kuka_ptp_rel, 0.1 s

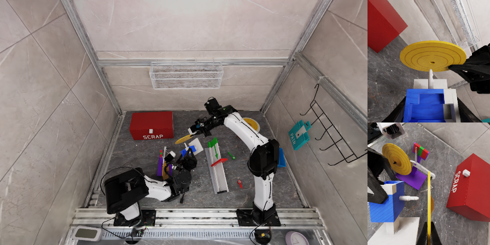R joints 28 118 114 -64 -46 -89, 359 16 224, -11 75 -65, 84 42 35, 3. L joints -65 93 27 63 -59 -58, 275 47 177, 99 -11 -5, -2 -57 82, 56. Camera -116 60 901, 64 0 -77, 0 -100 0

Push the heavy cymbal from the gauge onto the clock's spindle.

R: PTP_REL {A1 0.00, A2 0.17, A3 0.28, A4 -0.36, A5 0.03, A6 -0.09}
R: GRIP(0.0)
L: GRIP(15.8)
